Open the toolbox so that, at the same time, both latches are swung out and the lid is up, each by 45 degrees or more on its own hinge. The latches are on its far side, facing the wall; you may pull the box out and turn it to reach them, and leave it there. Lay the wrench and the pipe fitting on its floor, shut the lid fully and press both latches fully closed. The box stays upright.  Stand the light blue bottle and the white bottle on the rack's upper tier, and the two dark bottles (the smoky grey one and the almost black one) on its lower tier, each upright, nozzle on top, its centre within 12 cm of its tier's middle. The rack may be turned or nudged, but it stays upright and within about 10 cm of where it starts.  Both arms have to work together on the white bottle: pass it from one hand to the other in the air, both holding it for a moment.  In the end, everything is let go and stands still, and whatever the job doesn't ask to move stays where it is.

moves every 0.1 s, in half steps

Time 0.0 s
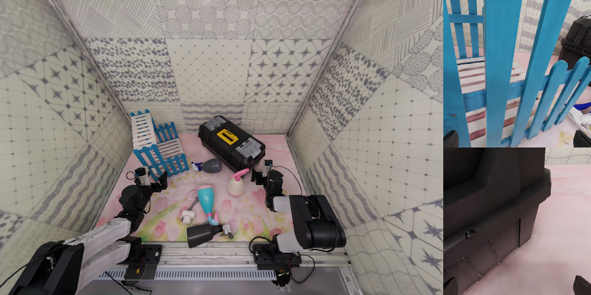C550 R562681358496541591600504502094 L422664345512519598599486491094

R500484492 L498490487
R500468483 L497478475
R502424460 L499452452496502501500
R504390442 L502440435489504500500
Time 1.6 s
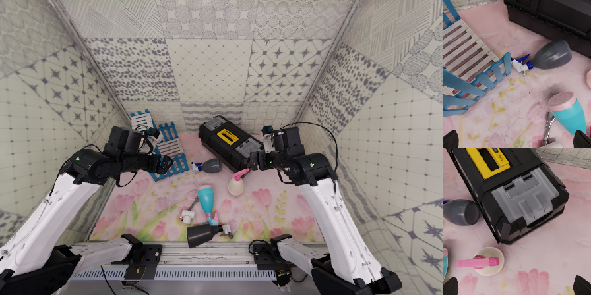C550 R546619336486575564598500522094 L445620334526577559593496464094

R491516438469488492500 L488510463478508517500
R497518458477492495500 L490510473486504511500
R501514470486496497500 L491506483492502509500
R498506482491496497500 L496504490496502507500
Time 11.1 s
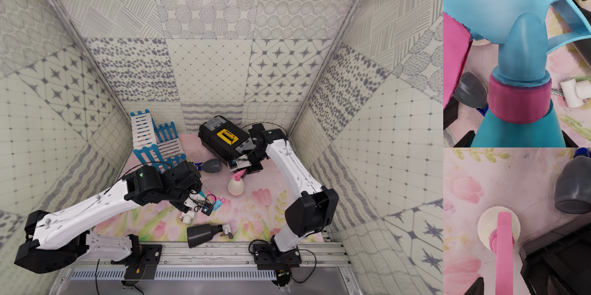C550 R530650338464593503468485594051 L477637306534590528455541420066

R487542476466502492500 L411354545513470432490
R491522480474500495500 L420354556525476435490
R493508482486500497500 L432352570540480439490
R496502482490500499500 L439348580552482441490
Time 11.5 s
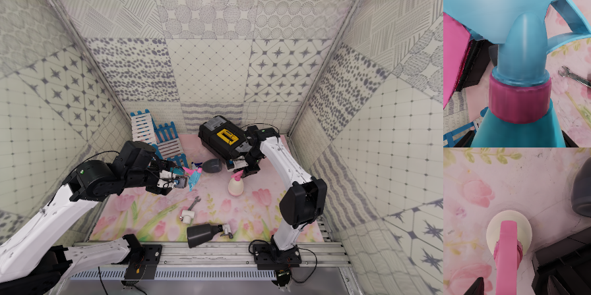C550 R529654338466594494469495595051 L460621318546576546488557418066

R496502482493500499500 L439344591562482446490
R497502483493498499500 L438340598567480448490
R497502483493498499460 L433348603566478450490
R497502483493498499460 L432356604562478451490
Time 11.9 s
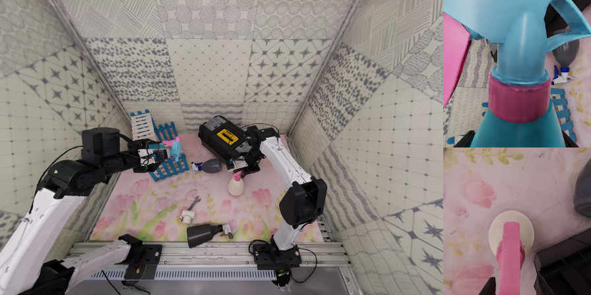C550 R528654337467594492469497595023 L444606338545553571517573434066

R497502486494498500468 L423366604554476444490
R497502492497500500488 L421372604549476439490
R500502494497500500494 L418390599537478427490
R499502496 L418400593530482418490
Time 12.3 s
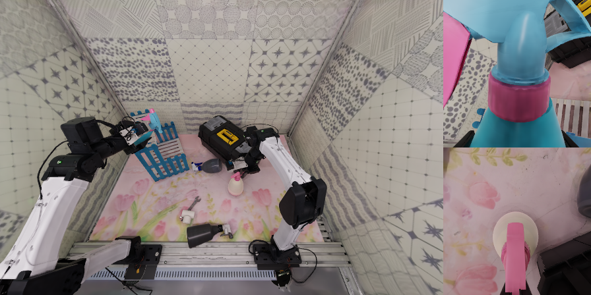C550 R528654336467594491469498595005 L426599358537533587551571452066

R498498487500500500500 L416412580524488406490
R498494479503500503500 L416420572523494399490
R497480455509502506496 L416432560520502397490
R494468435513502507496 L416438555520508397490
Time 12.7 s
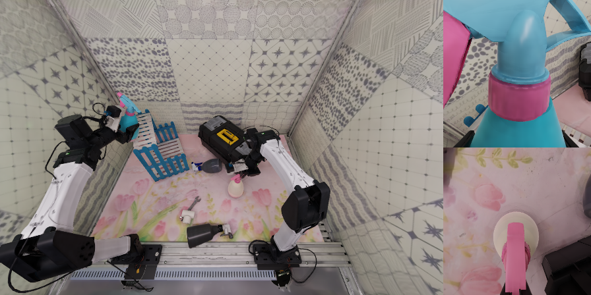C550 R528654331467594491468498595005 L405600374533516593585537463066

R468452447514516514496 L426440539521514406490
R445438474517528520496 L434440528523518416490
R410436515509548528496 L465432508525520437490
R387438541498562534496 L486424495528520457490
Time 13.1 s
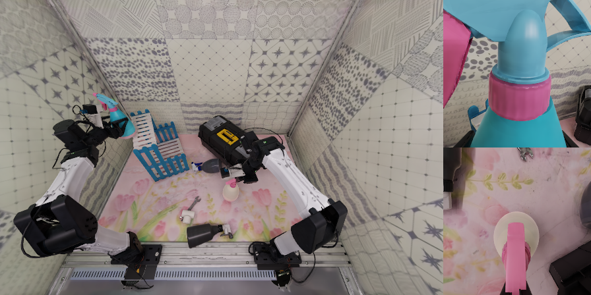C550 R520647324461592498480493598005 L389604383534500594594496466066

R371434558489572540496 L513422481527518478490
R362426570488578544496 L522424477524516493490
R359424567482580547496 L524434476521512501490
R358422565479580550496 L522444477518510504490
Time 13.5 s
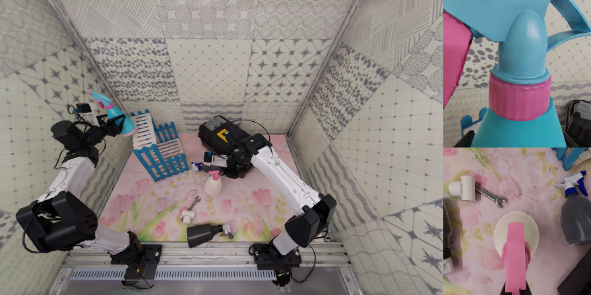C550 R501639329449586506514501599005 L389600383537493592592489462066

R371424561479572550496 L520448477517508505490
R383426559481566548496 L518452479516506507490
R413436552486552540496 L515456481514506508490
R433442546495538534496 L514462483513504507490
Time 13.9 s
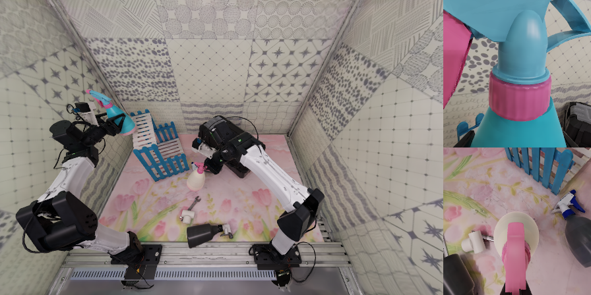C550 R486634333440579512541518590005 L391598382540490591591491459066

R457452539502524527496 L510466484510502504490
R469458534507514521496 L507470487507500504490
R475462531510508518496 L503482491
R476464530513504515496 L500494497
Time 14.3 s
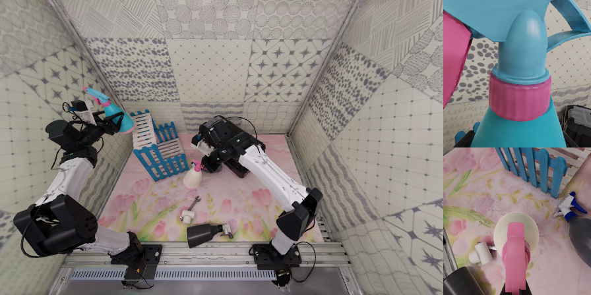C550 R484632334438577514547523585005 L392594380541487590591495458066

R478464529514502514496
R478464529514500514496 L497502503
R482468524514500514496 L497502503
R486478517511500511496
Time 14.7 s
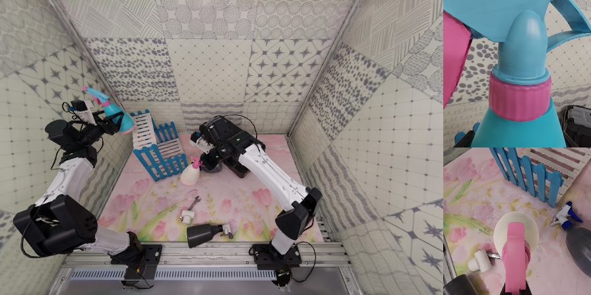C550 R482629337435574517547521586005 L392593380541487590591495458066

R492486511507500507496 L499504504
R497492506 L499506504
L499508504
L499506504
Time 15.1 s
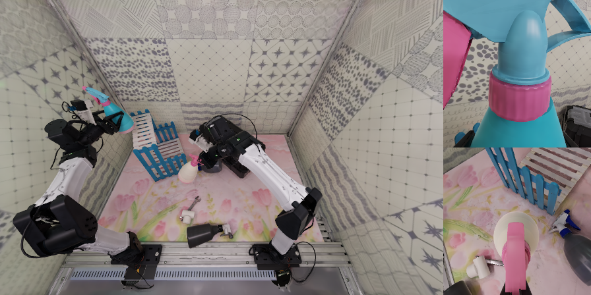C550 R481628338433572519546520586005 L392593380541487590591495458066

L499506504
L499504501
L499504501
L500504503
L499504501
hold
L499504501
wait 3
L499504501
hold
hold
L504502513499500501490
L509502525497500503490
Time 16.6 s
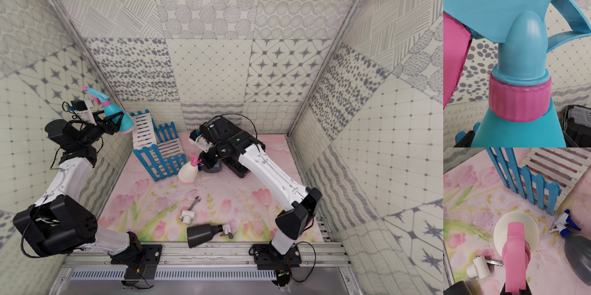C550 R481628338433572518546521586005 L392594381541488591591495458066

L522506552496500507490
L533508575493500510490
L543518584494500509490
L541528584493498507490
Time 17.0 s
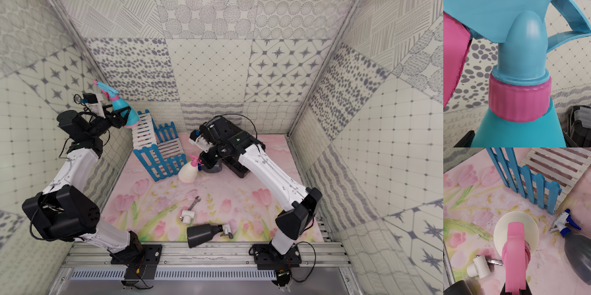C550 R481628338433572518546521586005 L397594391542491590591498458066

L526538568494496503490
L518538554
L512534537
L513526530
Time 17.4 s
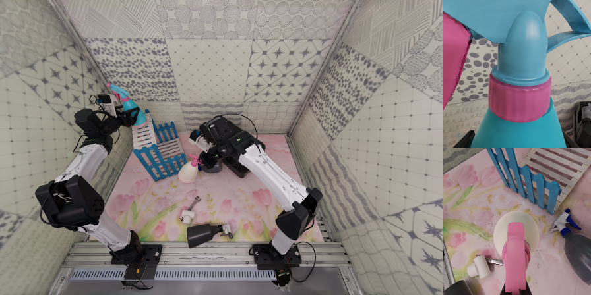C550 R481628337433572518546521586005 L399602400540495591591496460066

L514518522506500503490
L516516518506502503490
L514510511506502503490
L513506507
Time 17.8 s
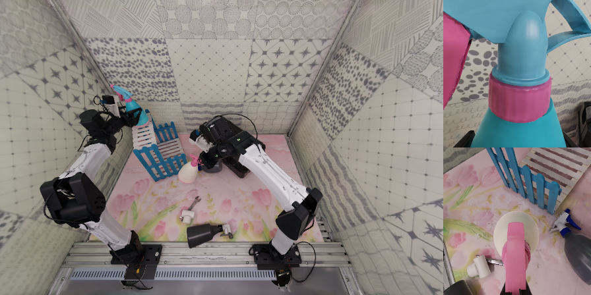C550 R481628337433572518546521586005 L400604402540495592592497460066

L511504506
L511506506
L510508504503504500530
L513508504503504500530
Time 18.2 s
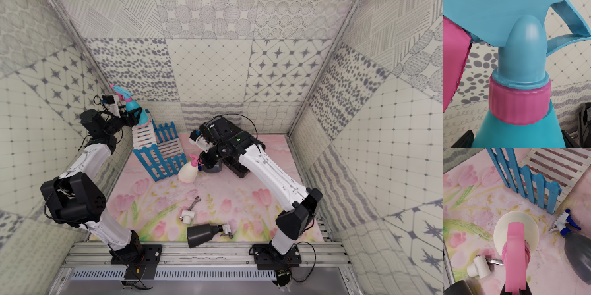C550 R481628337433572518546521586005 L400603402540493592592499460081

L511508503500504500525
L509512503
L503514503
L501512501
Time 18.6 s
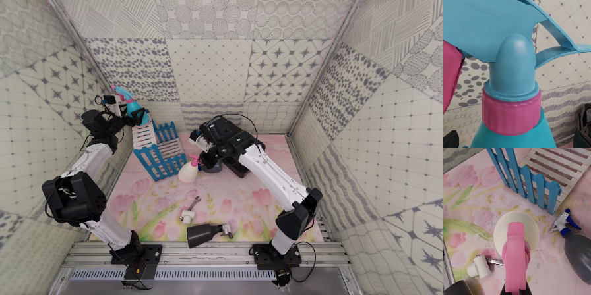C550 R481628337433572518546521586005 L401603403540492591591499459093

L500510500
L499506499
L496504490
L491504480
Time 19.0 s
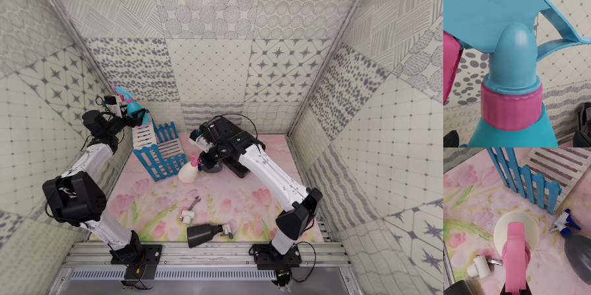C550 R481628337433572518546521586005 L401605403541494591591499459093

L480502452
L471490427
L465466401507500504500
L472442389513500507500
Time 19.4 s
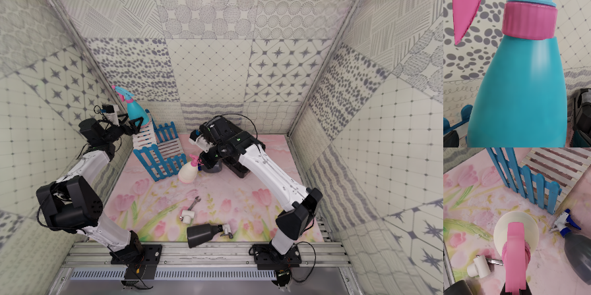C550 R481628337433572518546521586005 L396612394540499591591494460093

L525438382511508514500
L572448380509512520500
L610468381503518528500
L630488384500522534500
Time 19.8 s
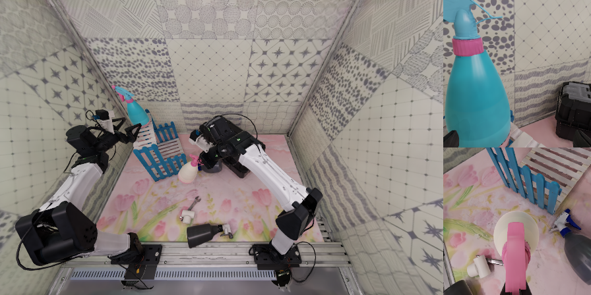C550 R481628337433572518546521586005 L406606376546499589589504454093

L633510389503528542500
L626532391505528549500
L618550394509530554500
L615558391512532556500
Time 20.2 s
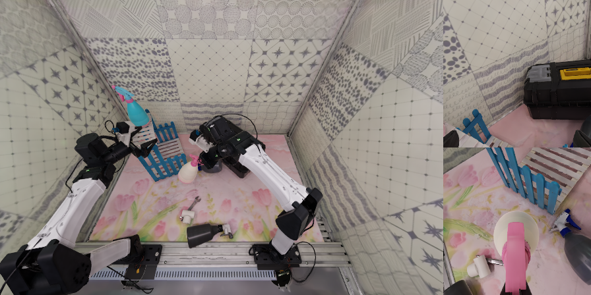C550 R481628337433572518546521586005 L429610359561509579575524439093

L605570393509534551500
L598578394505536544500
L588596401489534531500
L582608404475530520500
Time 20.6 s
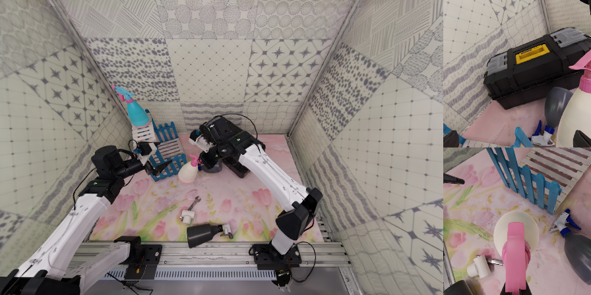C550 R481628337433572518546521586005 L447623343574522564555537425093

L568606416468524510500
L556598426463516506500
L533568449472508503500
L521542464477504500500
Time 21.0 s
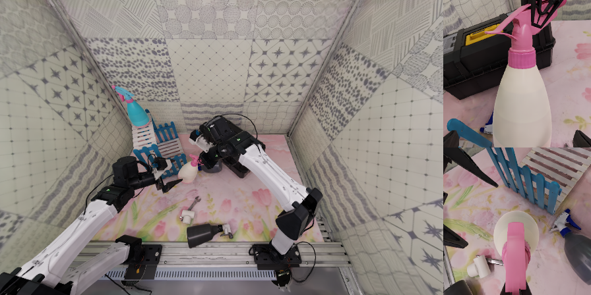C550 R481628337433572518546521586005 L457639332580535550543525413093

L505516480487498499500
L500502489493498499500
L497496492
L497494492
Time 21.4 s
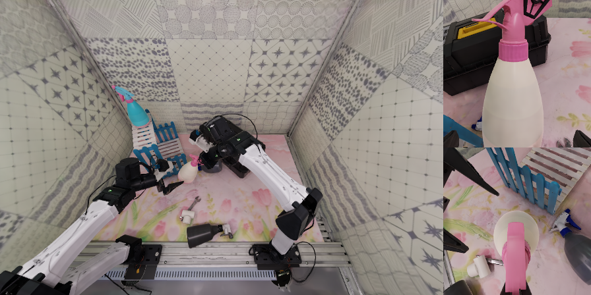C550 R481628337433572518546521586005 L458641331580536548543522412093

L498492493
L498492493
L497492494
L499492496
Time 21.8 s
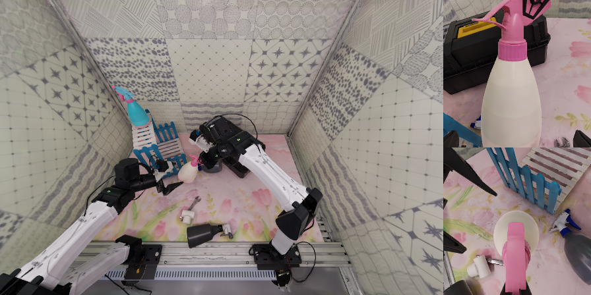C550 R481628337433572518546521586005 L457641330579537549544521413093

L499494499
hold
L499496501
L500496503
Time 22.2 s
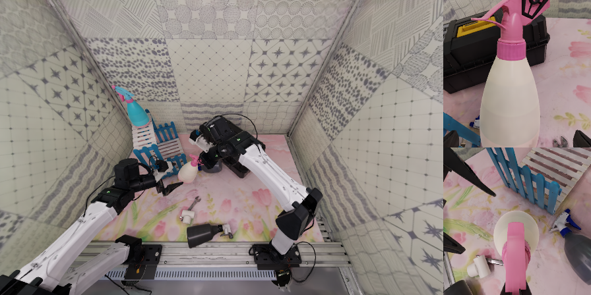C550 R481628337433572518546521586005 L457641330579537548544520412093

L500496503
L500496503
L500496503
L500494503
L500494503
L500496503
L500496503
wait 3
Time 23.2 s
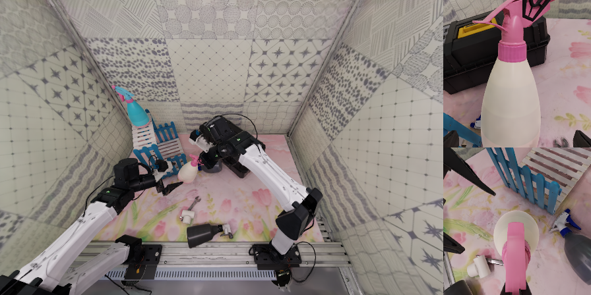C550 R481628337433572518546521586005 L457640330579537549544521413093

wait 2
L507504507
L514506514
L533516529503500503500
L547522540506500503500
L554522545506500503500
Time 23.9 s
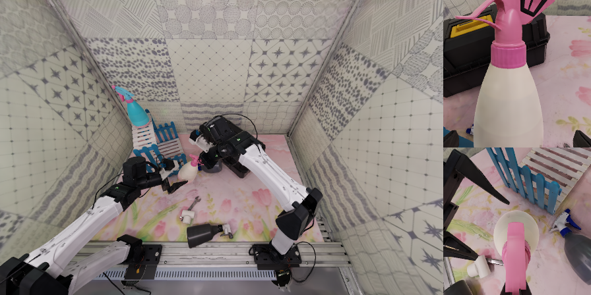C550 R481628337433572518546521586005 L463644334580539547542521412093

L553518549507498501500
L544508543507496498500
L539502538508494497500
L526498528507494496500
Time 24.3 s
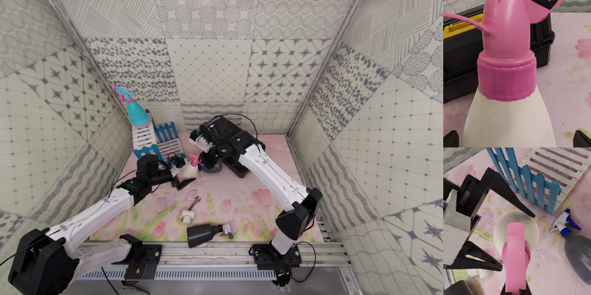C550 R481628337433572518546521586005 L470648339579539547541522412093

L519496521507496496500
L510494515506498497500
L507494510
L507494504
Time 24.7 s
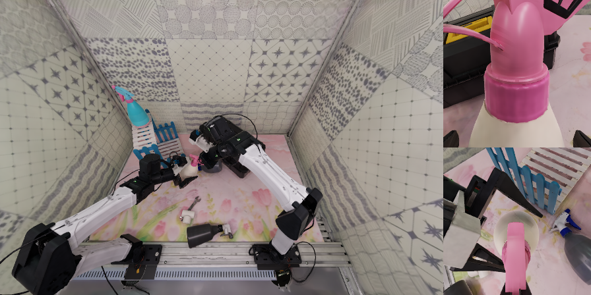C550 R481628337433572518546521586005 L471648341579537549543524413093

L506498503
L504500501500500500460
L503502500500500500460
L503500500500500500460
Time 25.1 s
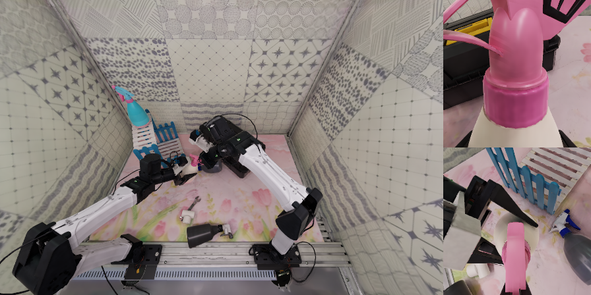C550 R481628338433572519546520586005 L472648341579537549543524413063

L501500501500500500460
L500500500500500500460
L500500500500500500460
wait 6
R500500500500500500540 L486490495494496494490
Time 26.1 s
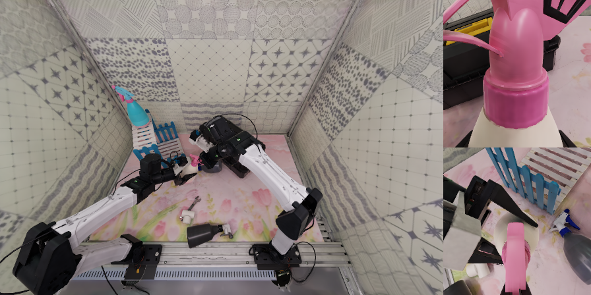C550 R481628338433572519546520586011 L472648341579537549543524413063

R500500500500500500540 L472482489490494490490
R500502500500500500533 L435454475480484475490
R500502500500500500508 L403426462470478462490
R508492497 L388402460468472452490
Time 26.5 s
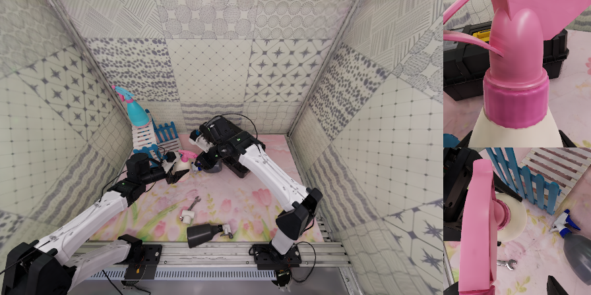C550 R481628338433572519546520586050 L461638341577530557555514418063

R518482496 L393398460465472450490
R541456487 L408394471471474452490
R563430481 L416376483481474454490
R566436489507494490500 L421364492495474459490
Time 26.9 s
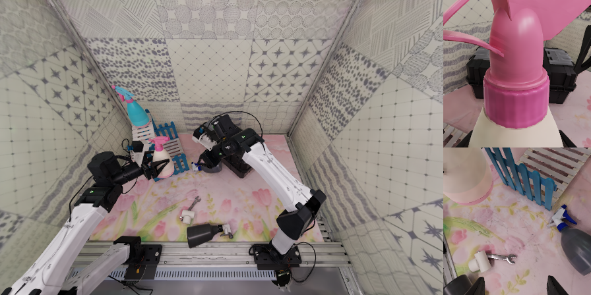C550 R486623338434573519548521585050 L443618340570516570571494430063

R561462495510488479500 L421360501505474466490
R534542517512478453540 L412372515514470477490
R516618546512474431540 L404382524521466487490
R505678572513468412525 L390416544521460498490
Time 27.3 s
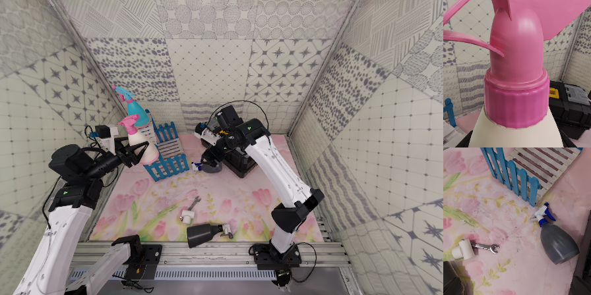C550 R490624342445580522543505590090 L428596343557502582582492444063

R502694578517464405505 L378442559520456508490
R507676573523456405500 L379474564513456513490
R511652575530450409500 L383494562509456514490
R515628571529452416500 L414502545506468511490
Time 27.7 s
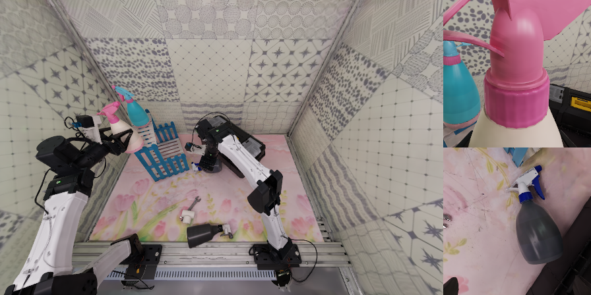C550 R488652353479595521521483596093 L411594354538501593592496462063

R519616563526454422500 L435500529506476511490
R520586548519464438500 L462492513506486508490
R519560532515472450500 L477484503509490508490
R516530521510482467500 L486482497507494507490
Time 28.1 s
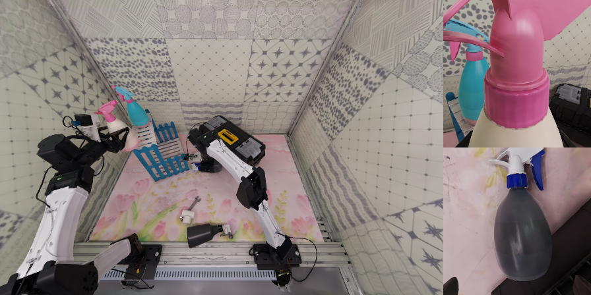C550 R489665360500596527500473596093 L406596357532502595595497468063

R513514513507488479500 L489484497507494507490
R510510507503492486500 L490486496507496507490
R510516501500494486500 L490488496506496506490
R508516500498494487500 L490488496506496506490
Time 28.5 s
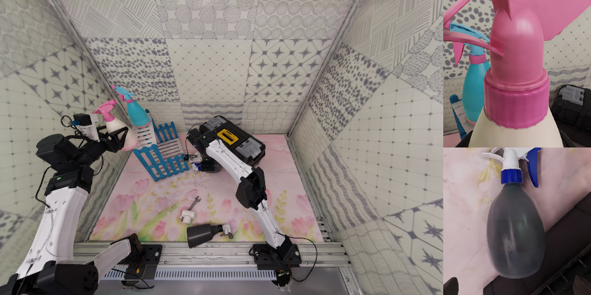C550 R489664361502595530496470595093 L405595357531501595595499469063

R507516498498496487500 L494492497
R504516499498496490500 L497492497
R504514496497498492500 L500494497
R504508496 L500496497
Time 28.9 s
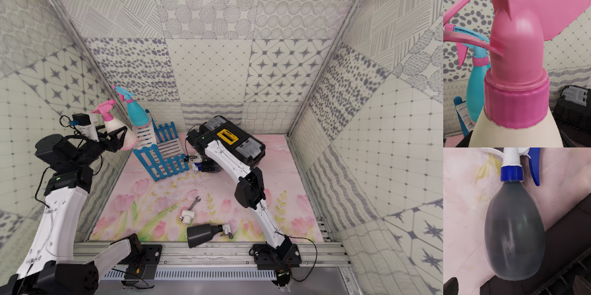C550 R489666362505595530493470595093 L404594357530500595595501470063

R503504497 L500496497
L501498496
L503498497
L503498497
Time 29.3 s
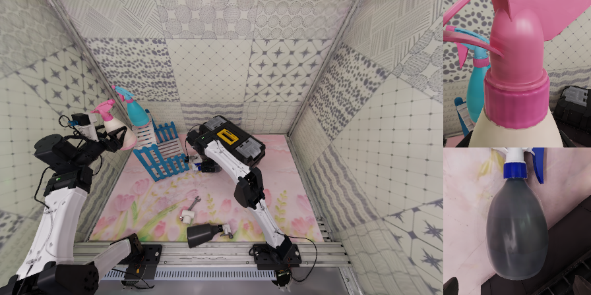C550 R490666361507595530493471595093 L404594357530500596596501470063

hold
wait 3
R500510503 L504504513
R502522507 L507506524
R504552516499498496500 L512512554496500499490
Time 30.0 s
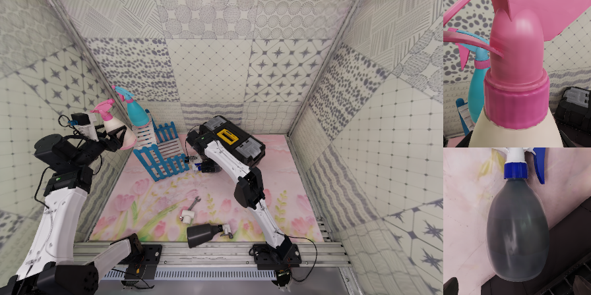C550 R490668361507595529492471596093 L404593358529499596596501471063

R507578524497498494500 L521522582
R509592534498498493500 L521532596494500500490
R509602539498498493500 L520540595
R513592541 L512536573
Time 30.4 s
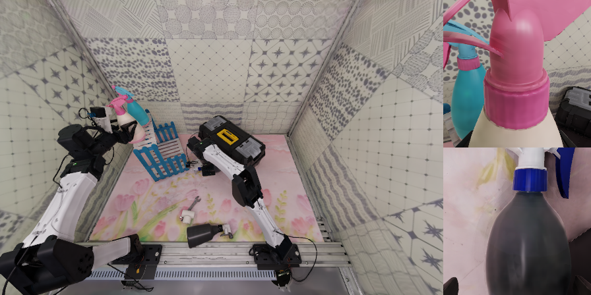C550 R490681364511596527489474596093 L408599371530503595595500470063

R516574538 L509530556
R513550527 L508526541
R510544515 L508530535
R506532508 L509540531
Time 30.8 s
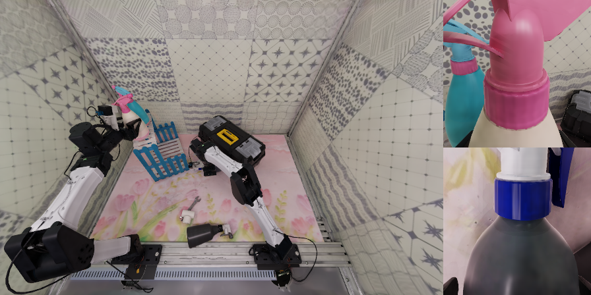C550 R491688368511595529489472595093 L409600377529500596596501471063

R506524506 L507548530
R509520503 L506548523
R509518503 L506540517493500499490
R510516501497500497460 L506534511493500499490
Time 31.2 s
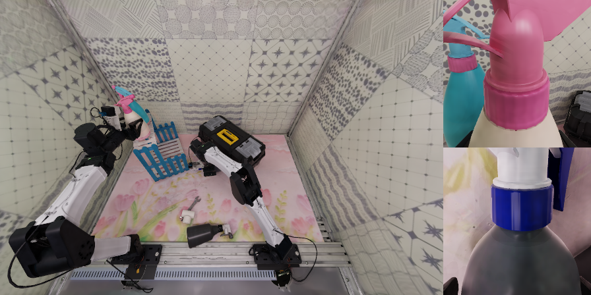C550 R490689368510595529489472595086 L409602379528500596596502472063

R510516501496500499460 L507532510493502499490
R511514500496500499460 L507534510493502499490
R511514500496500499460 L507534510493502499490
R510514498497500497460 L506532508493502499490
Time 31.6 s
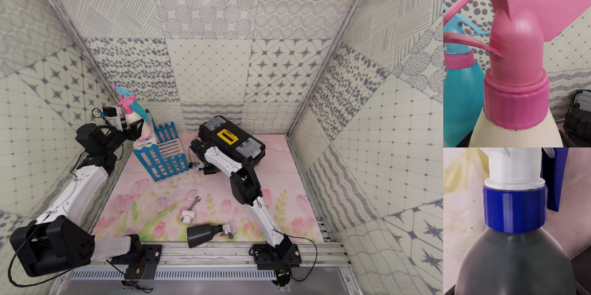C550 R490689368510595530489471595077 L410604379528501596596501472063

R510512498497500497460 L504524507
R517508488 L500512503499500499532
R522504477 L500502500500500500532
R532490456496506501490 L500504500500500500527
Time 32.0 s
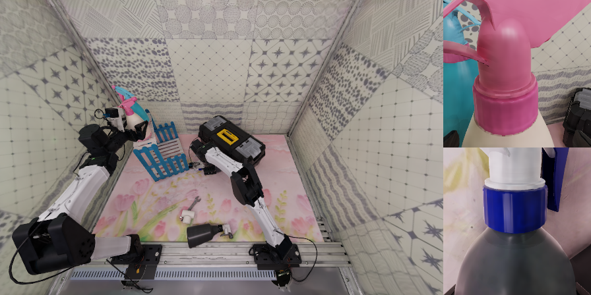C550 R491689368509595531489470595077 L410605380529501596596501471093

R540478433494510503490 L500508500
R536466423489524514490 L496506490
R518452428490536527490 L494502480
R488438449492554548490 L485498452
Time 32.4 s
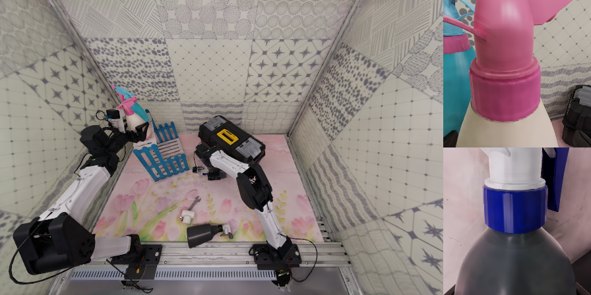C550 R498688357509597524499476597077 L410608379529503596596500471093

R471424464495568562490 L481486425
R460406481499576572490 L480474403501500499500
R457392492501578579490 L487470395
R452378503504564588490 L536484403494500486500
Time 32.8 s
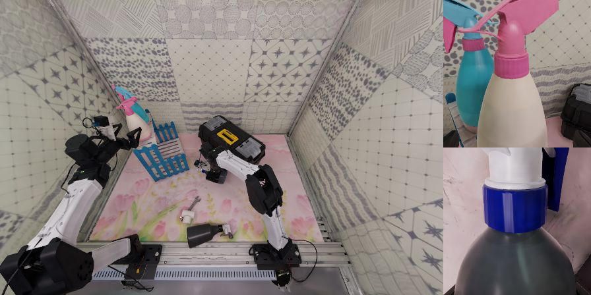C550 R496682352491598519536485592077 L407604366526500596596501474093

R451370513505550592490 L574502413486496475500
R441364523515520593490 L612520425477496461500
R431360531524496593490 L624530433473492451500
R421364529539468583490 L614550446464488440460
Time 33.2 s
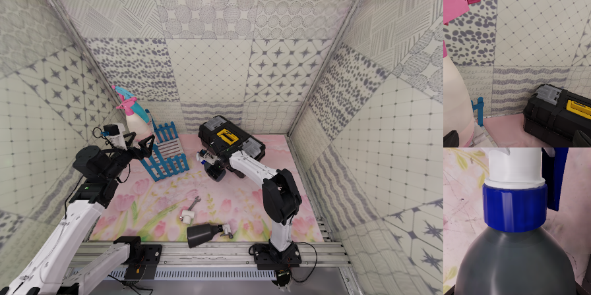C550 R493672353459588524551500586077 L430603353533500594593484467084

R415366526552448576490 L601568456457486433460
R420372522560438561490 L584586465450480426475
R427376515564436554490 L576594468447476423500
R441384512559448543490 L558590472450472426500
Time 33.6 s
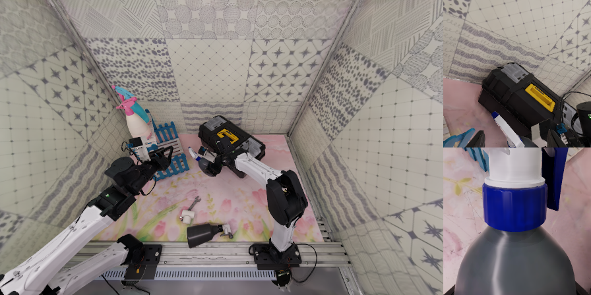C550 R485665356434571525530495595077 L451616345536511593581448474051

R455394506550458535490 L545584480452468431500
R466404503539472526490 L521566490464470445500
R476414502530482521490 L508546494475474459500
R480422500523490520490 L492520500487478473500
